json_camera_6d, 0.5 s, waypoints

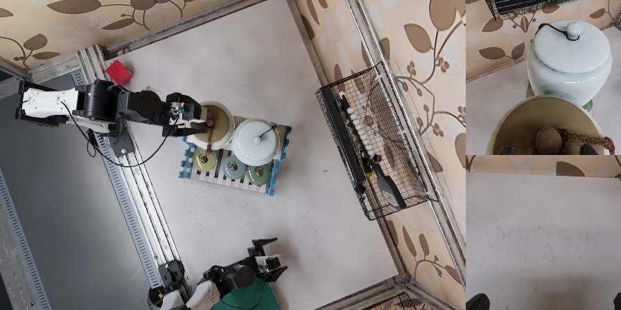R 151 329 1196, 88 -25 40, 32 94 -11, 90. L -75 -84 887, 85 11 52, -10 99 -5, 46. Camera 1296, 0 -5 -100
{"right": {"position": [0.151, 0.329, 1.196], "rotation": [0.349, -0.227, -0.909, 0.317, 0.942, -0.113], "gripper": 0.090}, "left": {"position": [-0.075, -0.084, 0.887], "rotation": [0.520, 0.012, -0.854, -0.100, 0.994, -0.047], "gripper": 0.046}}

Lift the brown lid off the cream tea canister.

{"right": {"position": [0.151, 0.329, 1.196], "rotation": [0.349, -0.227, -0.909, 0.317, 0.942, -0.113], "gripper": 0.090}, "left": {"position": [-0.054, -0.082, 0.892], "rotation": [0.484, 0.003, -0.875, -0.102, 0.993, -0.053], "gripper": 0.002}}
